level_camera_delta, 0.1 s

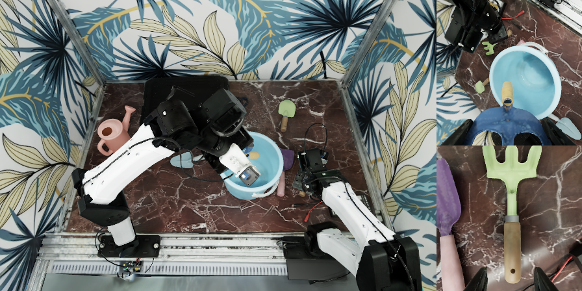R 295 874 343, 17 92 36, 90 1 -44, 46. L 43 584 310, 52 84 17, -68 53 -51, 70. Camera 940, -2 87 50, 100 2 0

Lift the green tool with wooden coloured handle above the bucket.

R503502498500500498500 L500500500500500500485
